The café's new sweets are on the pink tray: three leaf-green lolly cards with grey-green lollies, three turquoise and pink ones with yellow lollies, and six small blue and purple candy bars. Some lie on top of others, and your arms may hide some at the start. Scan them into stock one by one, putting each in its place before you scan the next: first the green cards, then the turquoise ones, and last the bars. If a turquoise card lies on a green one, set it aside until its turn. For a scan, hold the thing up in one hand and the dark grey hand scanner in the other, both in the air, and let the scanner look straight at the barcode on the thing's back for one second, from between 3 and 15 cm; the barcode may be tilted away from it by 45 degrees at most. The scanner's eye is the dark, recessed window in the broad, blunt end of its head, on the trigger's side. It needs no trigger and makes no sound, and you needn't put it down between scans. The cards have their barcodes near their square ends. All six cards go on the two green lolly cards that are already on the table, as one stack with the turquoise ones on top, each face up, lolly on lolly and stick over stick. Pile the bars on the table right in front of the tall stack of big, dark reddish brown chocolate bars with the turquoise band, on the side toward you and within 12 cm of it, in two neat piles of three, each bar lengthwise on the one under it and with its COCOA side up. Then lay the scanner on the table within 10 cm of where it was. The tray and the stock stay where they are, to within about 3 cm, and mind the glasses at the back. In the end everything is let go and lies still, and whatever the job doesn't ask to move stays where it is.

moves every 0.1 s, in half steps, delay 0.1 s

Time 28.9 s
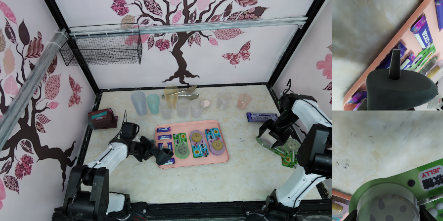C552 R611697349479597486561502420064 L477706345557578526547443568033

R558512484478550470490
R556512485482552471490
R559512486484552470490
R556512489488550470490
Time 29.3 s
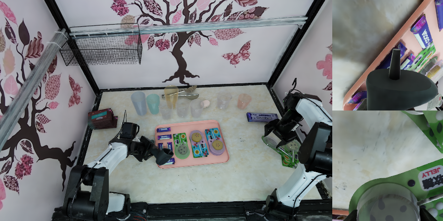C552 R618697349485598485538492408064 L477706345557578526547443568033

R554512494491544471490
R547512494492538473490
R536510494492526480490
R534510493493520481490
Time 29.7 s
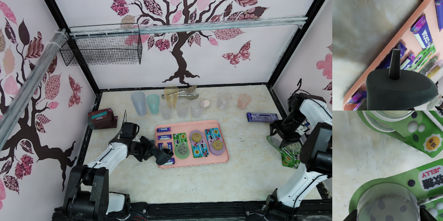C552 R622697349490599487518489402064 L477706345557578526547443568033

R534510493493520481490
R536510493492520480490
R538510494492522480490
R536510493492520480490
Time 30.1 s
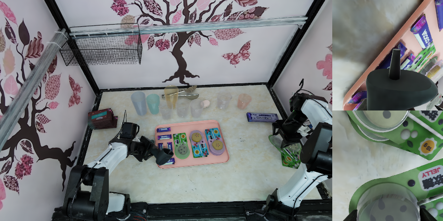C552 R625697349492599488508488401064 L477706345557578526547443568033

R531510492492514484490
R524510491490508487490
R520510490491504488490
R518508491491502488490
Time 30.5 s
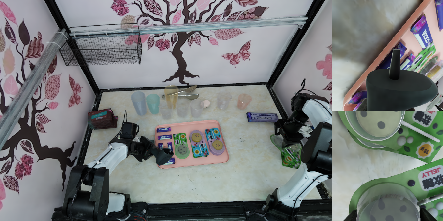C552 R627698350494599488502488401064 L477706345557578526547443568033

R518508491491502488490
R517508489491500488490
R515508490492500490490
R510504492495500491490
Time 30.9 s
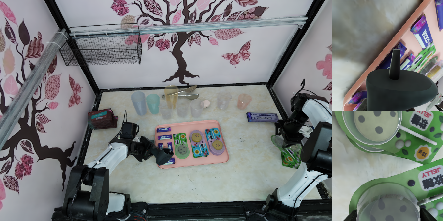C552 R628698349497599486501486401064 L477706345557578526547443568033

R507504495496500495490
R501502497
hold
hold
